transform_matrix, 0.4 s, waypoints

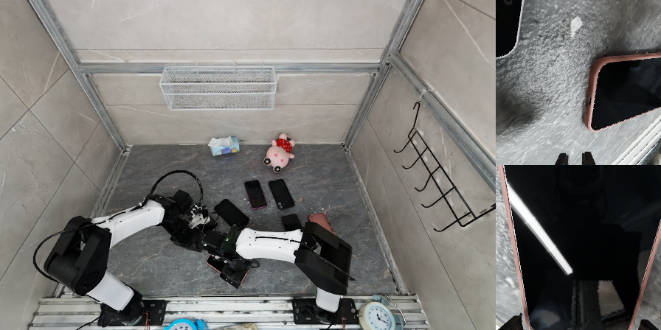R 118 -33 31, -2 -3 -100, 85 -52 0, 72. L 190 118 50, -25 -44 -86, -40 -77 50, 11. Camera -117 -57 888, 64 -1 -77, -1 -100 0
right matrix: 0.520 0.854 -0.018 0.118 0.854 -0.520 -0.029 -0.033 -0.034 0.000 -0.999 0.031; gripper: 0.072
left matrix: 0.882 -0.398 -0.251 0.190 -0.470 -0.767 -0.436 0.118 -0.019 0.503 -0.864 0.050; gripper: 0.011

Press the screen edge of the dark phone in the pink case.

right matrix: 0.513 0.858 -0.023 0.117 0.857 -0.514 -0.041 -0.034 -0.047 0.001 -0.999 0.027
left matrix: 0.882 -0.400 -0.250 0.190 -0.471 -0.766 -0.436 0.118 -0.017 0.503 -0.864 0.050
